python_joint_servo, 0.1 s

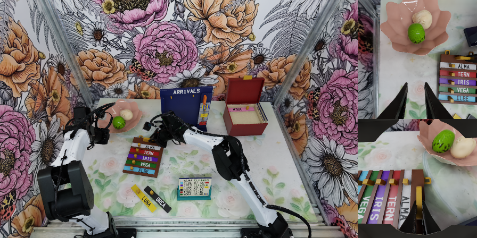R joints 41 148 121 -18 -28 -30, 434 179 46, 16 76 -63, 99 -16 7, 10. L joints 16 91 68 -37 12 19, 384 382 143, 53 -5 -85, -11 -99 -1, 29. Camera -140 58 887, 65 -2 -76, -1 -100 2
right.servo_j([0.718, 2.586, 2.109, -0.314, -0.490, -0.523])
right.gripper.move(0.010)
left.servo_j([0.288, 1.583, 1.184, -0.647, 0.203, 0.333])
left.gripper.move(0.029)

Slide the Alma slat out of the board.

right.servo_j([0.717, 2.613, 2.105, -0.347, -0.548, -0.519])
right.gripper.move(0.000)
left.gripper.move(0.030)
